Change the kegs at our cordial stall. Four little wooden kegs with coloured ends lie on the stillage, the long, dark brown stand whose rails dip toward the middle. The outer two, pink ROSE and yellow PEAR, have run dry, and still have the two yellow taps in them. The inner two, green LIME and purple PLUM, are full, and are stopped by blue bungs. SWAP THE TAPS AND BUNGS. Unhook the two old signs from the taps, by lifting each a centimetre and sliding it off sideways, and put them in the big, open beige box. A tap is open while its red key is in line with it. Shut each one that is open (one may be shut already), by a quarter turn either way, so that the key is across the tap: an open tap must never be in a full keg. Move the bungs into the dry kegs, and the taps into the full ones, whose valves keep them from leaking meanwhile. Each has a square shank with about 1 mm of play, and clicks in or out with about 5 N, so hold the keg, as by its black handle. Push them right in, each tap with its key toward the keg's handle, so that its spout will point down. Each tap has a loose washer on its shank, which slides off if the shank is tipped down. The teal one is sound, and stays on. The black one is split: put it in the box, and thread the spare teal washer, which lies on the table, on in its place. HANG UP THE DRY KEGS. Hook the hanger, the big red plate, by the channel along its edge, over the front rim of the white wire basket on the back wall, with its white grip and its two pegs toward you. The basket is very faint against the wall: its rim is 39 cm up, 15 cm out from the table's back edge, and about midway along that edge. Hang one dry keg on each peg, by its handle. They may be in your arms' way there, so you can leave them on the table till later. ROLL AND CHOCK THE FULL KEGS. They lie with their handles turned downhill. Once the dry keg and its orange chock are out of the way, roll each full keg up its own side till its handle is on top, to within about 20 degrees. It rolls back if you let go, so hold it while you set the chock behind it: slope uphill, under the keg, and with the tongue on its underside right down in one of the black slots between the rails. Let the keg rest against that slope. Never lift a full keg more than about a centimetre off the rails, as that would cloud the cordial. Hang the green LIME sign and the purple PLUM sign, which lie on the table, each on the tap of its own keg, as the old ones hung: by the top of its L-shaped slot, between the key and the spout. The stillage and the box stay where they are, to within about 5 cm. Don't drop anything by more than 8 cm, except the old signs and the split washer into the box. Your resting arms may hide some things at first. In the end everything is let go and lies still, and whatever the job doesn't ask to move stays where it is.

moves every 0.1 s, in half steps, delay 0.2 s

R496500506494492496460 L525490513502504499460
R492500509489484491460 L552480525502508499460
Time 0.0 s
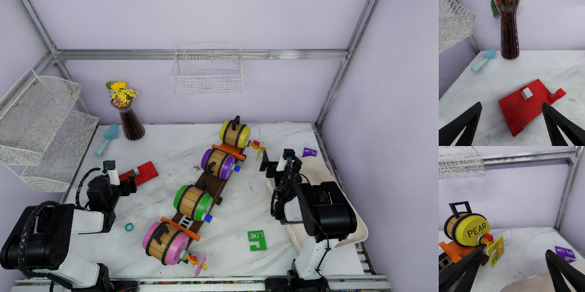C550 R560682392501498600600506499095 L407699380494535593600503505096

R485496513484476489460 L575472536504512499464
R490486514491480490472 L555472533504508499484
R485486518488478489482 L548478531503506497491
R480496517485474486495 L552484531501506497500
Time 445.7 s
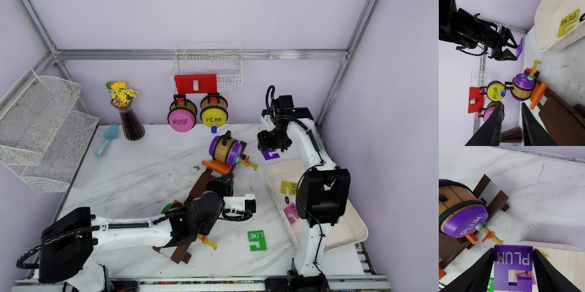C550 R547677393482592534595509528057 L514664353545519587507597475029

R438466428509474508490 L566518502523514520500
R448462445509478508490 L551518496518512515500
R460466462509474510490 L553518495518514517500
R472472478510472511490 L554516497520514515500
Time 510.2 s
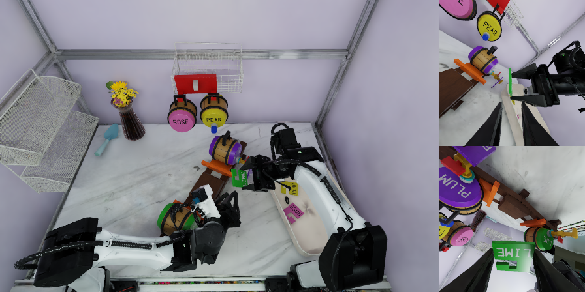C550 R522669353431570519507533406057 L513663338538509592570431478029

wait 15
L502498512
L506498525499498498500
L509498533
L512504530499500498500
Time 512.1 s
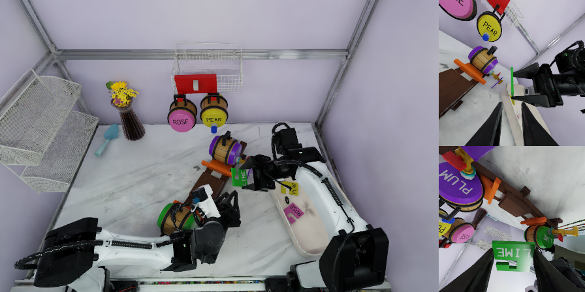C550 R521667353430569519507534406057 L512662339537509593569431479029

L514514523
L514516512
L514510512
L514508512
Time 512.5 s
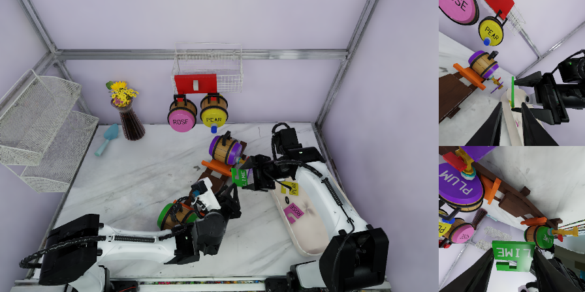C550 R521668353431569520507534406057 L512661344534508594569430481029

L514508517500502500500
L514510517
L513510513
L511508507
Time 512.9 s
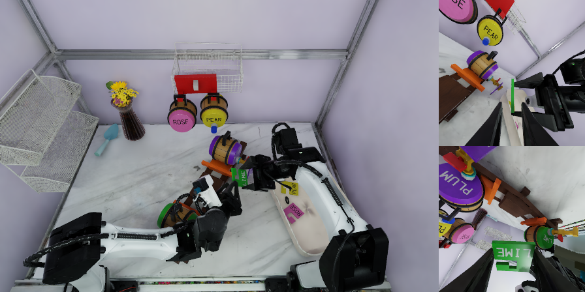C550 R522668353431569520507534406057 L513661346534508594569430481029

L511508503
L511508501
L511508501
L509510501
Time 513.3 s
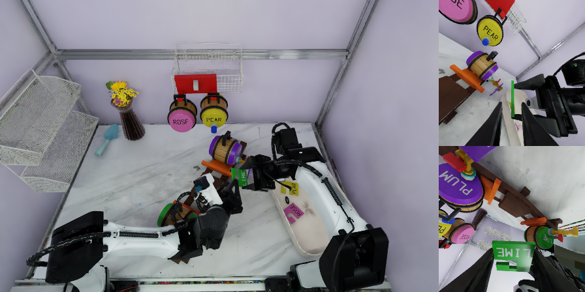C550 R521668353431569520507534406057 L513661347534508594569430481029

L508508499
L504504501
hold
hold
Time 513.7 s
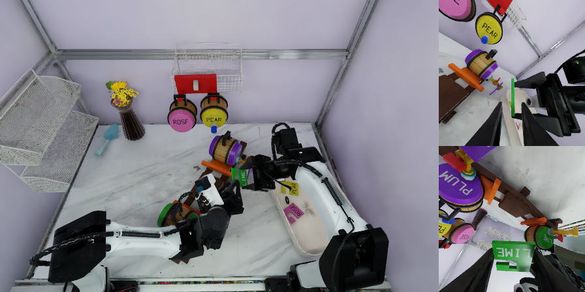C550 R521668353431569520507534406057 L515662347535509593569430480029

hold
L500500500500500500471
L500500500500500500471
L498502501500498500489
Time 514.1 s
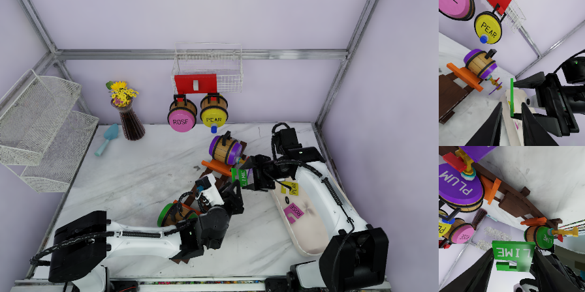C550 R521668353431569520507534406057 L515662347536508593568430480020

L500500500
hold
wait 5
R500500500498500501518
R500500500498500501518
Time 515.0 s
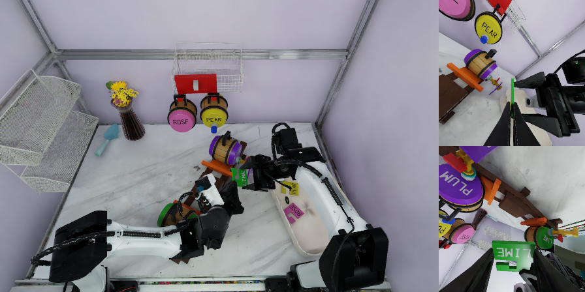C550 R522668353431570520507534406058 L515662347535508593569430480004

R500500500498500501516
L496500499
L496500499
L496500499
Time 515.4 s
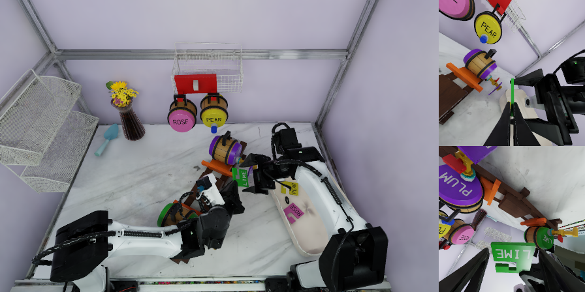C550 R522668353431570519507533406074 L515662347535508593568430480005

R519478494
R540456487
R546454479515490499500
R541466465525478498500
R519490456531468498500 L503508470495508510496
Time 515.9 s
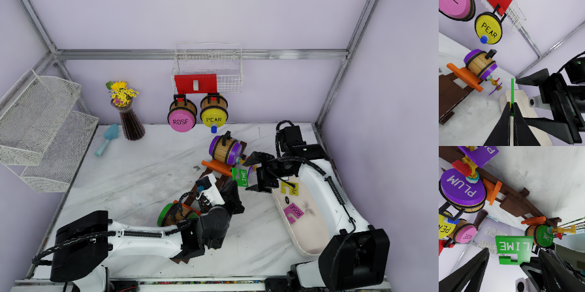C550 R525664353431570521506533406074 L515662347535508593569430480005

R507500458535466497500 L508516441489514518496
R499508465531470498500 L509516432486516521496
R499512471533470498500 L505504418485518524496
R499512477539468498500 L498496417484518528496
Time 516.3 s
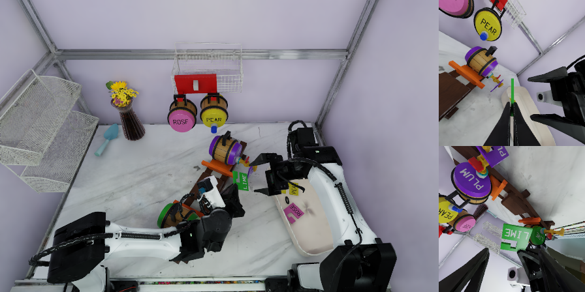C550 R529662349430568522516545412074 L516664343538512592571433480005

R499508484535472499500 L498488435487514523496
R497506484539472498500 L491474435489514525496
R497508484542470499500 L485472434488514529496
R499506485535474499500 L483480442489512525496
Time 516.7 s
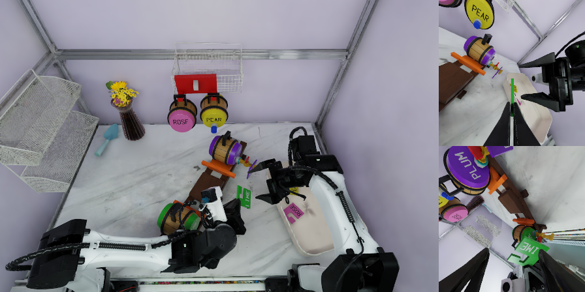C550 R529665345428566521528555421074 L517663331544523587577440477005

R499506485538472500500 L478474438490512527496
R498506486542470499500 L469476437491512530496
R497508484535474499500 L472480446492512526496
R496506482540472500500 L462478441493512530496
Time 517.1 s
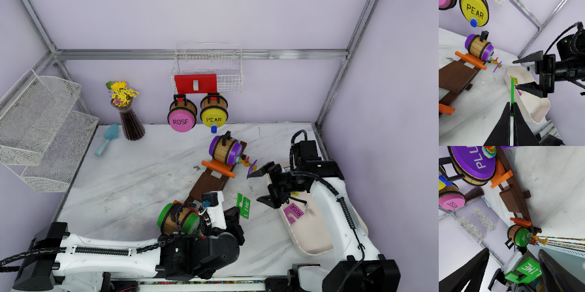C550 R529666343426564522537565434074 L516658322547532582582448474005

R497506484542470499500 L450482438494512533496
R497508484538474500500 L458486442495512529496
R497506484538474500500 L445498442495512531496
R497506484540472500500 L434512446497512535496
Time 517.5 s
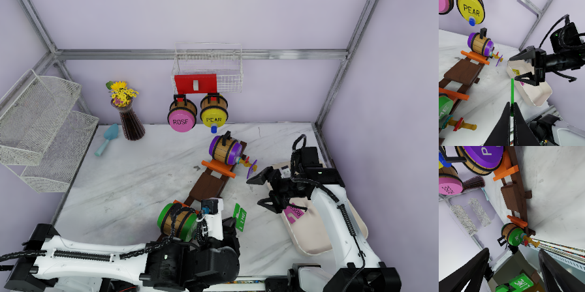C550 R529668340424561522545573449074 L512654312548541578586458469005

R498506486538474500500 L436514445497512535496
R497506484538474500500 L436530452498510532496
R497506484538474500500 L436544460499510530496
R496506482538472500500 L433562463500510532496
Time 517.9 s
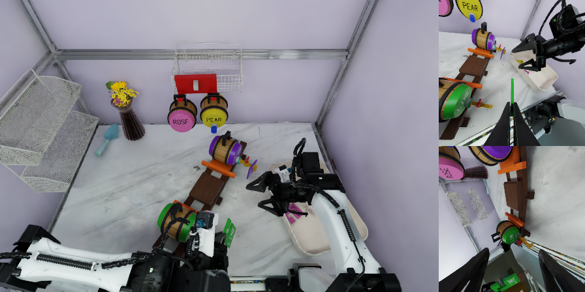C550 R529670338422559522550579465074 L505655302547549574588471463005

R496504489530478501500 L448552475502506525496
R498506486530478501500 L454558481501504521496
R497506484532478500500 L456566483502504518496
R498508480534476500500 L451582480502506520496
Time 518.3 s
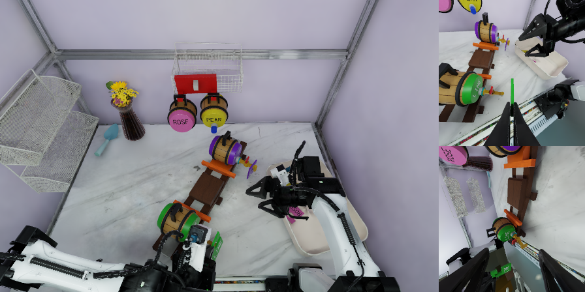C550 R529671336421557522554582481074 L498662297544555571589483459005

R497504484528480501500 L463558485502504514496
R497504484528480501500 L471556488501504510496
R496508482530478501500 L473560490500504506496
R495510478532474500500 L468580487501504510496
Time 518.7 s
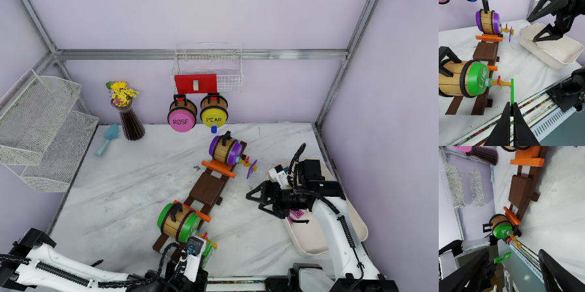C550 R529672334420556521556583496074 L492673294540558571589493456005

R496506480526480502500 L477558488500504506496
R497508478530476503500 L486554496501502504496
R495512472536472501500 L492558502501502504496
R496516468542466501500 L499556517
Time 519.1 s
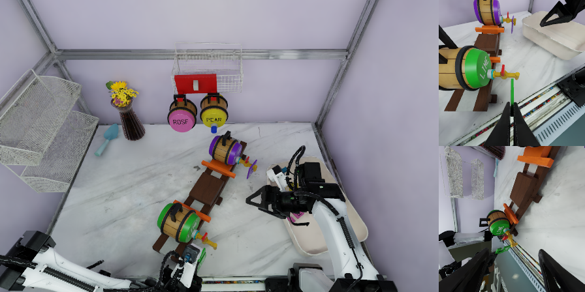C550 R529674332418554520557581513074 L487684293539559571589497454005

R495516466546462500500 L510544530
R495514466549460501500 L514524525
R494514464549460501500 L511514513
R494516464549460501500 L504510501501506504496
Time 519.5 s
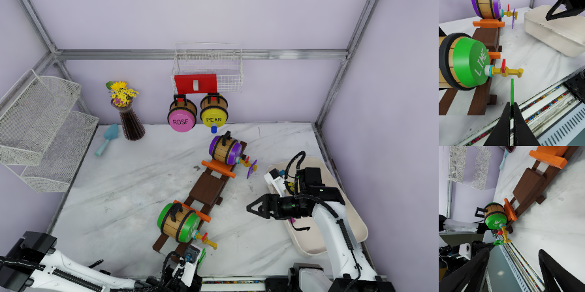C550 R529676329417553518555577533074 L487690296538559571589498454005

R494516462549460501500 L498512501502504506496
R494516462549460501500 L496512499502502506496
R494516462547460502500 L496506499
R494516462547460502500 L496504501
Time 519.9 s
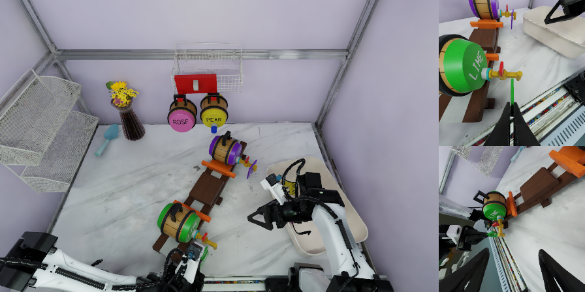C550 R529679326415551514548564559074 L489691297539559571588498453005

R494518462545460502500 L496502501
R494518462545462502500 L496502501
R494518462545462502500
R494516462544462505500
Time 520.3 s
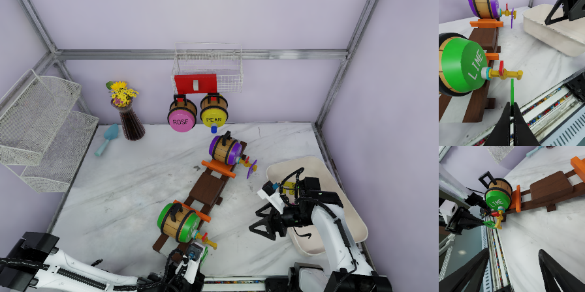C550 R529682322414551509537547580074 L488692297539559571588499453005

R494516462543462503500
R494516462539464504500
R494514464535468503500
R495512466530472503500
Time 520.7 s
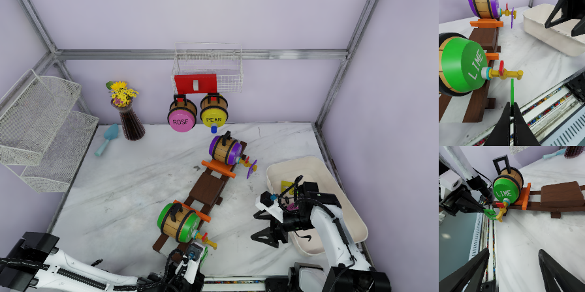C550 R529684318414551505521527594074 L488692297539559571588499453005

R495512466526476502500
R497514465523476501500
R497514465523476501500
R498512469517482501500
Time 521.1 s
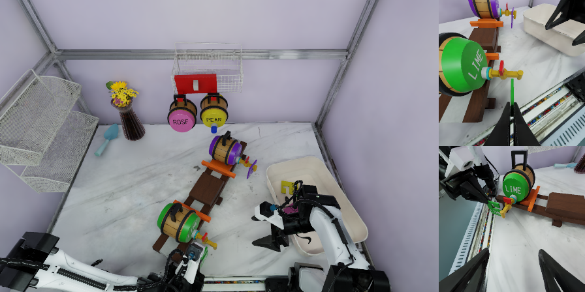C550 R529686315414550502507508599074 L488692297539559571588499453005

R498510473508488499500
R498508475500492500500
R497506478
R498506480494498502500
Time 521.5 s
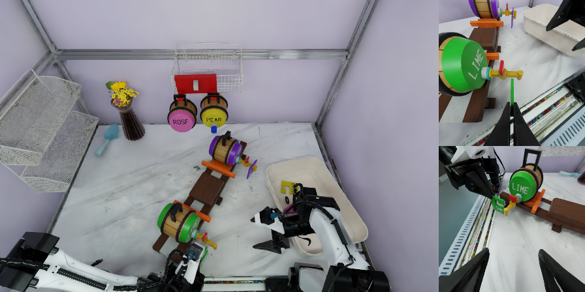C550 R529687314414550501500499600074 L488692297539559571588499453005

R498506480492498502500
R498506482494500502500
R498502488
R500500494
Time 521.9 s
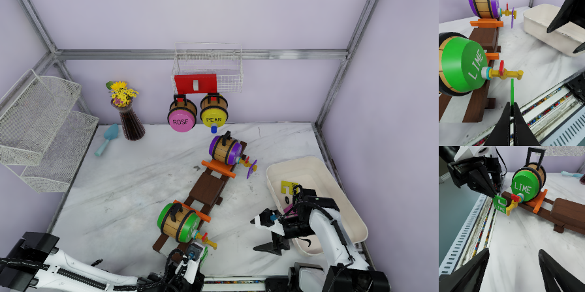C550 R529688313414550499499499600074 L488692297539559571588499453005

hold
hold
hold
hold
